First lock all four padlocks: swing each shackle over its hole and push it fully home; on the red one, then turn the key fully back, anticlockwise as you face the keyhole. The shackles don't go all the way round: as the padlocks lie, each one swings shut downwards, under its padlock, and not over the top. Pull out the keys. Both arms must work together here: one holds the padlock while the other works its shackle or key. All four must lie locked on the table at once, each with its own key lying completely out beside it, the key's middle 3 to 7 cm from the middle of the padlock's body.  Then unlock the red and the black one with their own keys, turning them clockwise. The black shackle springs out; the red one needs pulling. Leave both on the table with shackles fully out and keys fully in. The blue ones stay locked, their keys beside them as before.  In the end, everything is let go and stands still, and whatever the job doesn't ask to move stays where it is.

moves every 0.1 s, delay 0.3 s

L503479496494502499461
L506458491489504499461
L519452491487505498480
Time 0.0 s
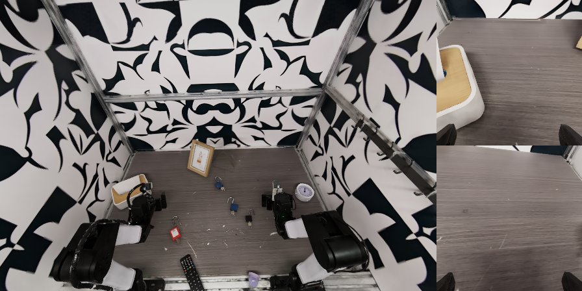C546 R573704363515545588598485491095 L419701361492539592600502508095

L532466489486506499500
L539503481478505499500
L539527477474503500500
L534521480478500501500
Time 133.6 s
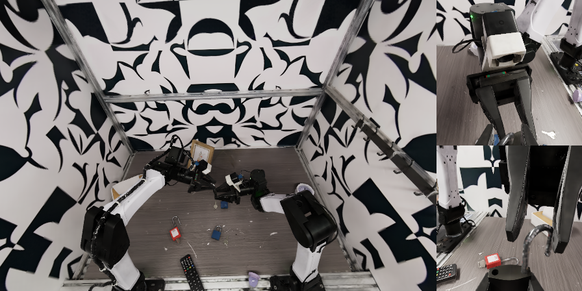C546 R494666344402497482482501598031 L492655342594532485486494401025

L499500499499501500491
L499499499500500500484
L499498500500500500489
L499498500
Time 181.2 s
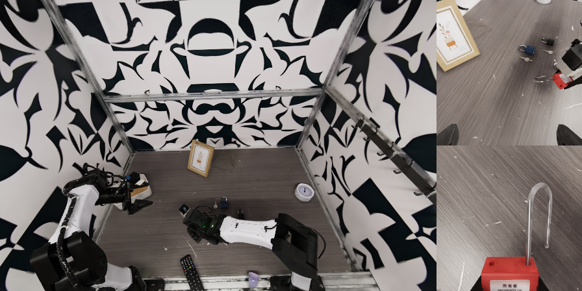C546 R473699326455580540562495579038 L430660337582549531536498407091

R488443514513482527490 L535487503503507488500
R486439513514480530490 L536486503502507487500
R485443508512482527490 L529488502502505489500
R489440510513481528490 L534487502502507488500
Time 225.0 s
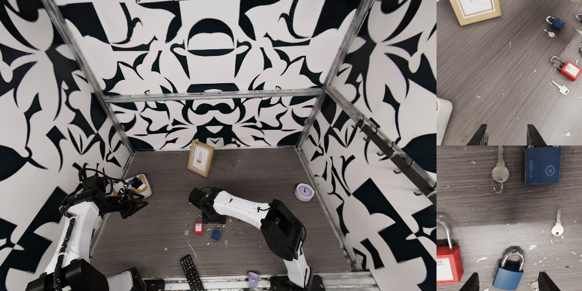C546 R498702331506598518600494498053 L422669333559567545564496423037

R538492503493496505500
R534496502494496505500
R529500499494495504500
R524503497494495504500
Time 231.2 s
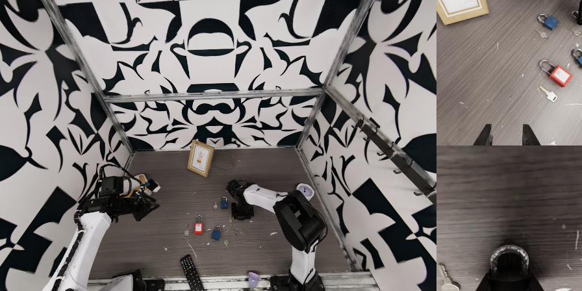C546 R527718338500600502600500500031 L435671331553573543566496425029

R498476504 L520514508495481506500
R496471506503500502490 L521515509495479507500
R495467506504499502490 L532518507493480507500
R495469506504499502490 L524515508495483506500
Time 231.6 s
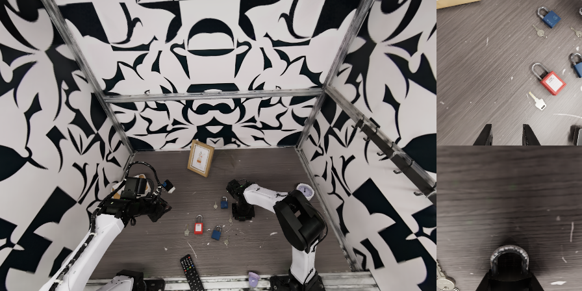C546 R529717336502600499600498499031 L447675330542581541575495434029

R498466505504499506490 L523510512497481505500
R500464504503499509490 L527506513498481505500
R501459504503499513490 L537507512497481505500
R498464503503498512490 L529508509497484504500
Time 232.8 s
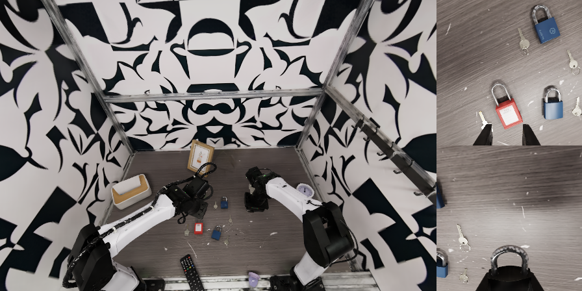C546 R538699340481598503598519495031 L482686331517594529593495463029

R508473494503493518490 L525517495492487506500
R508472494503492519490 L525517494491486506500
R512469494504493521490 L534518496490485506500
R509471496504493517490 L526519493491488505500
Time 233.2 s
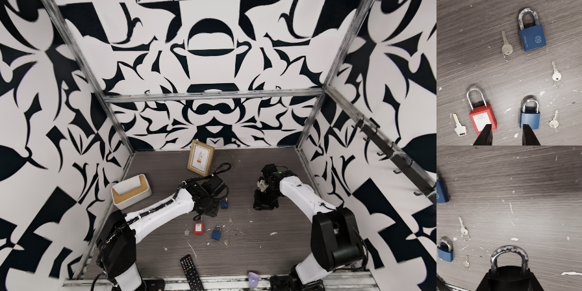C546 R546695340468595502594532494031 L493689333512596524596495474029

R507468497505493518490 L522525490490488506500
R506465499506492519490 L518526490490488506500
R507464500506493520490 L522526493490488505500
R507469500505494518490 L520527492490490505500
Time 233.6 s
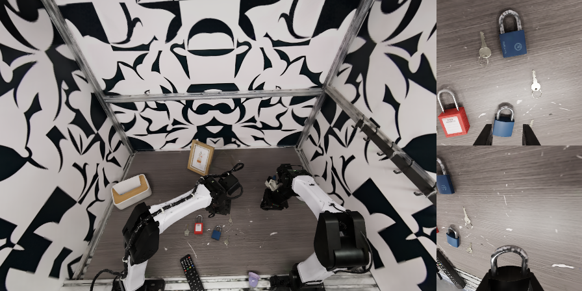C546 R553693339457590500590543492031 L504692334508598519599494485029

R498476498504494515490 L510522490492492505500
R497479497503494514490 L505519491493494504500
R497478498503495514490 L502517491494495504500
R500477501503496513490 L504518494495496504500
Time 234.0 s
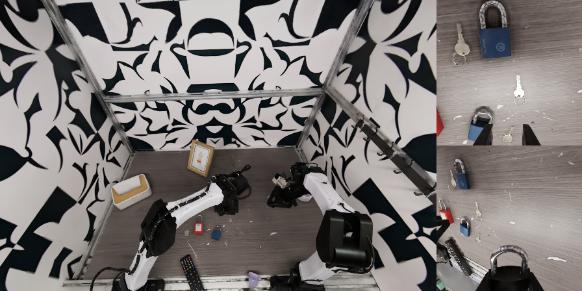C546 R559687340446584502584554495031 L512697335506599512600494495029

R499478501503496512490 L503519494495496504500
R497479500503496512490 L502519493495497505500
R497480499503497512490 L501518493496497505500
R498480499503497511490 L502517493496497505500
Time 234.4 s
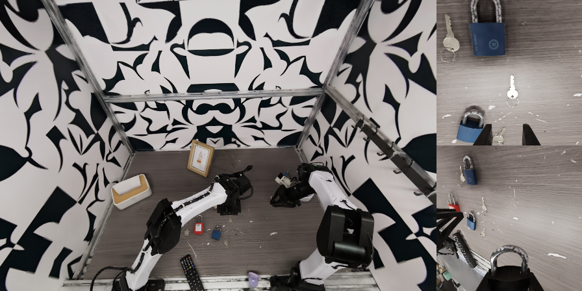C546 R562685339440580501580560497031 L514699335506599509600494500029

R497480500503498511490 L502518493496498505500
R495481501503498509490 L500516493496499504500
R492483500503498508490 L498514493497499504500
R491484500503498507490 L497512493497499505500
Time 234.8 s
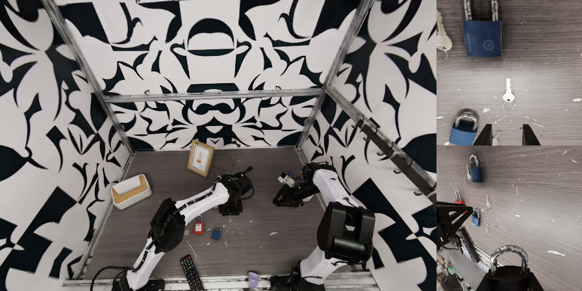C546 R564683339435576501576565498031 L516702336506600507600494503029

R491485501503499507490 L496512493498499505500
R492485501502499507490 L496512493498500505500
R492485501502499507490 L496513493498500505500
R493487501502499506490 L496512494498500505500
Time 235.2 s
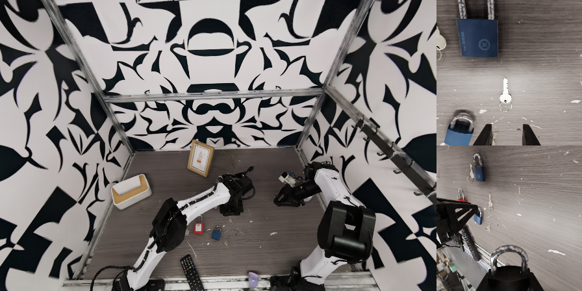C546 R564683339434575501575566499031 L517702336506600506600494504029

R495492500501500504490 L496510496498500504500
R497496499 L496506498
L497500500
L498498501
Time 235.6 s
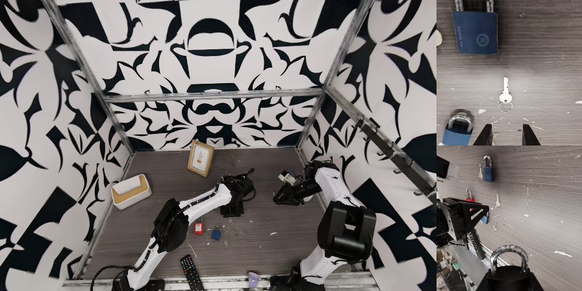C546 R563679340430572501572570501031 L516705334503600503600497504029

L498499501
L499499501
L499499501
hold
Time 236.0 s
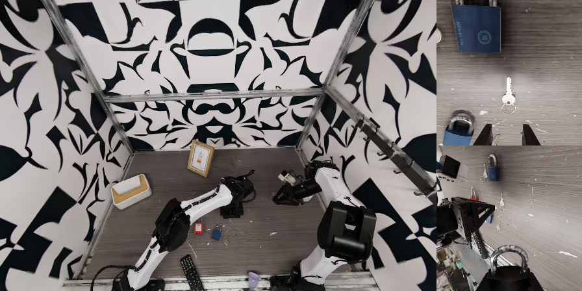C546 R562679339429571501571571500031 L516706334502600503600498504029

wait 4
L501506500
L501512499
L502513500
L504512502
L506510503502501498500
L505511503
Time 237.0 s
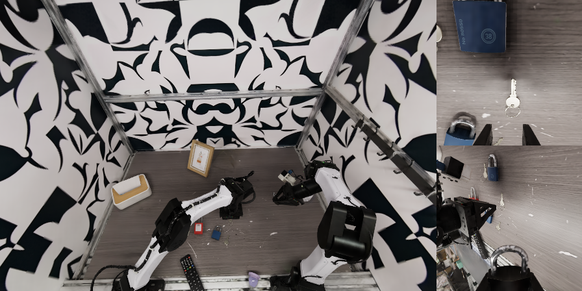C546 R562679339429571501571571500031 L515709333500600502600500504029

L505511502
L505509502
L505510502
L504511501
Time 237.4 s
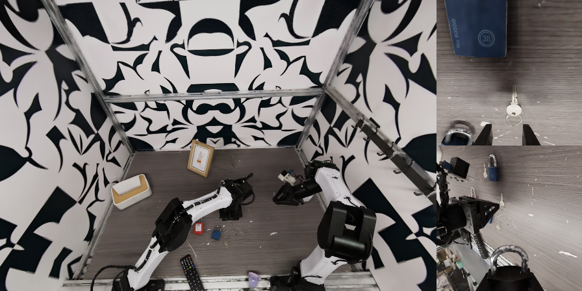C546 R562679339429571501571571500031 L515711333500600503600499504029

L503512500
L503510500
L504508501
L504507501
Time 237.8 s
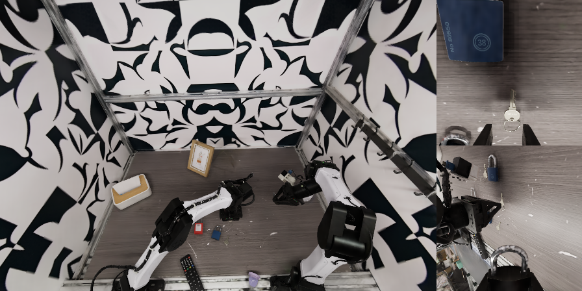C546 R562679339429571501571571500031 L515713333501600503600499504029

L503507500
L503507500
L503507500
L502507500
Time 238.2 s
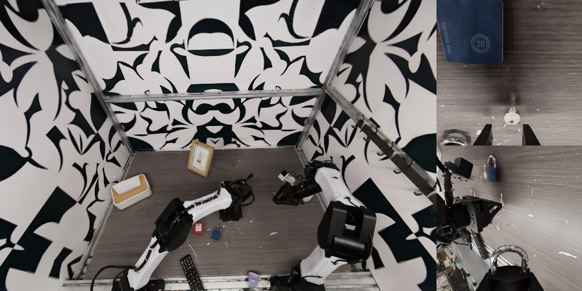C546 R562679340429571501571571500031 L515713333502600504600498504029

L502505499
L501502499
hold
hold
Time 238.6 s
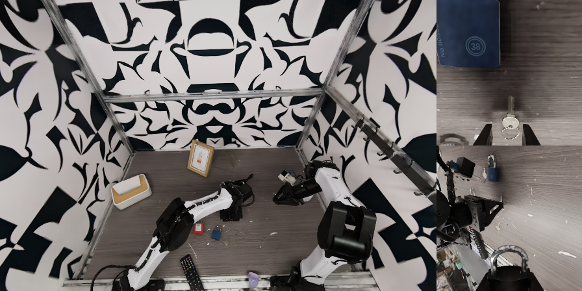C546 R562679339430571501571570501031 L516715333501600503600499504029

hold
hold
L500502500
L500505500
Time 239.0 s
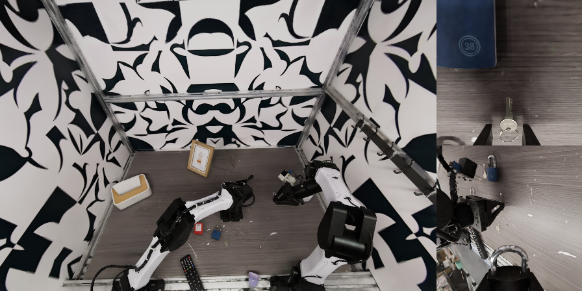C546 R562679339430571501571570501031 L516715333501600504600498504029

L500505500
L500506500
L500508501
L500506501
L500505501
L500504500500500500494
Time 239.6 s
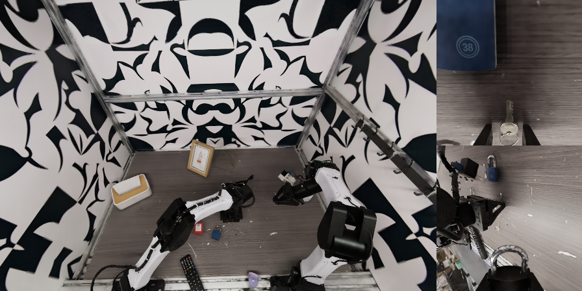C546 R562679339430571501571570501031 L516716333502600504600498504029

L500504500500500500494
L499504500499500500488
L497504500499499501488
L497504500499500501489
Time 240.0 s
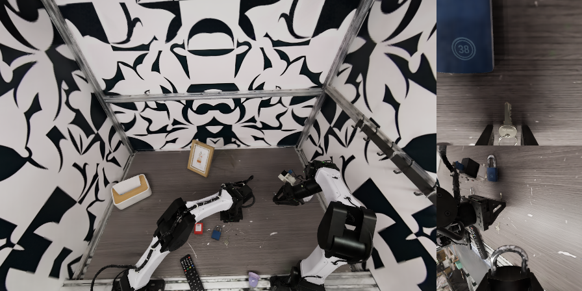C546 R562679339430571501571570501031 L516717333502600504600498504025

L498504499499500501491
L498504498499500501494
L498504498499500501495
L498504498499500501504
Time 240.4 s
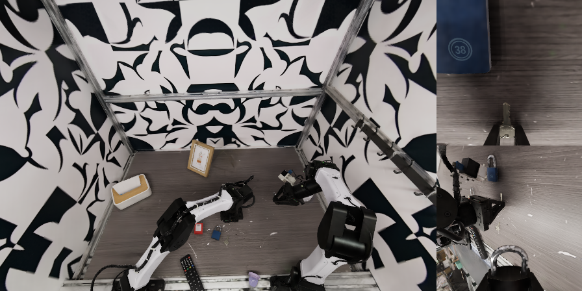C546 R562679339430571501571570501031 L517717333503600504600497503015

L498504499
L498504499
L498504499
L498504498
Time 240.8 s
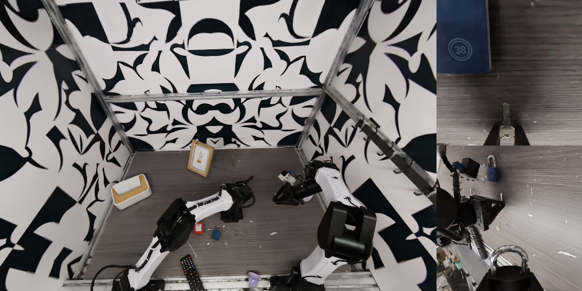C546 R562679339430571501571570501031 L517717333503600504600497503015

L498503498
L498504498
L498504498
L498504498
L498503498
L498504498
L498504498
L498504499
L498500499
L498497498
L499490498
L499484498
L498475499
L500466500
R486498500500500505490 L502459501501500490500
R472496500500500509490 L503456500502500482500
R460494500500500514490 L501452497502500474500
R452491499500500517490 L508440503505500467500
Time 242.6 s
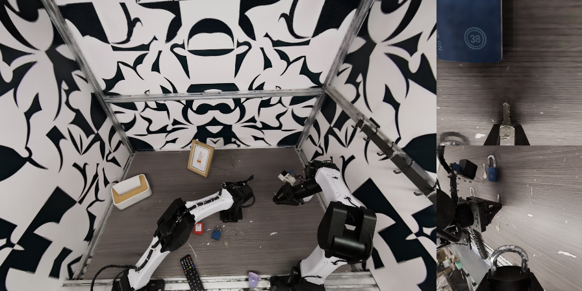C546 R562679339430571502571570500031 L515714332500600502600500503015

R452489501500502519490 L515436506508500462500
R453488503500503519490 L517439504508501461500
R453488504500503520490 L516444500507502462500
R452487505501503520490 L516446499507502462500
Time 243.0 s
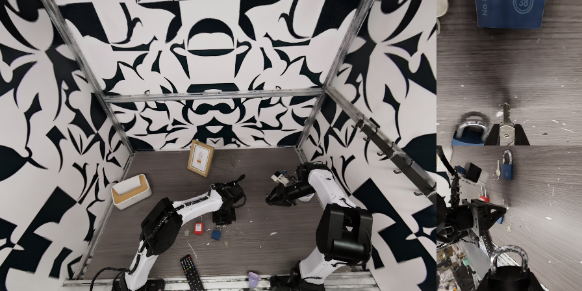C546 R552678338424565500565576502031 L509710328512599499599488505015

R452487505501503521490 L515445500507502461500
R452486506501503521490 L515442500508502460500
R453485507501503521490 L515440500509502460500
R454484508501502522490 L515438499509502460500
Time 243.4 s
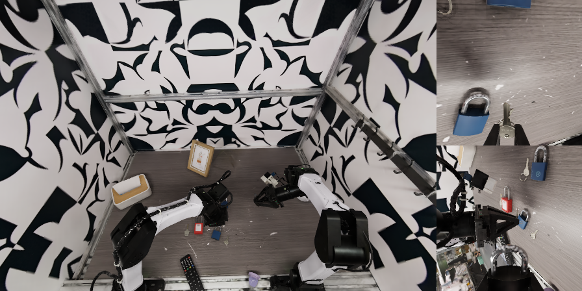C546 R536677337415552499552585501031 L505701324540592500591460507015

R454483509502502522490 L514437498509502460500
R453481510503501522490 L513436499509502459500
R453478511504501522490 L512436498509502459500
R453474512505500522490 L511434498509502459500
